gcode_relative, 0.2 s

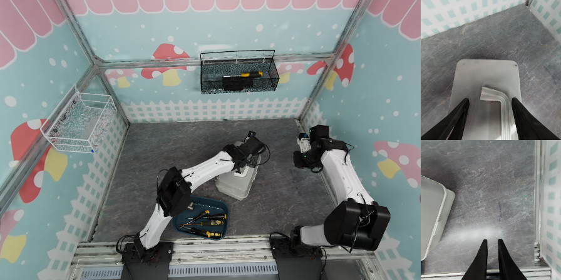R 306 -358 172, 32 -3 -95, -8 -100 0, 17. L 371 -130 152, 59 -27 -76, -43 -90 -2, 72. Camera -109 42 890, 62 -1 -79, -3 -100 -1

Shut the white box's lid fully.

T1 G91 G1 X0.0 Y0.0 Z0.0 A0.0 B0.0 C0.0 S17.5
T2 G91 G1 X-25.0 Y-1.0 Z33.6 A-0.2 B-0.2 C0.0 S72.4
